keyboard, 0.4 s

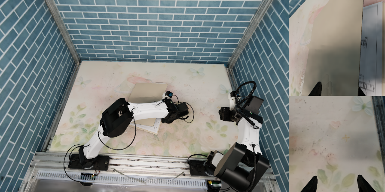R 424 775 424, 2 79 62, 100 2 -5, 59. L 50 811 478, -30 66 69, 82 55 -17, 45. Camera 906, -1 82 57, 100 1 0

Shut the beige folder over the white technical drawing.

R> f1 L> d23 f15 s6
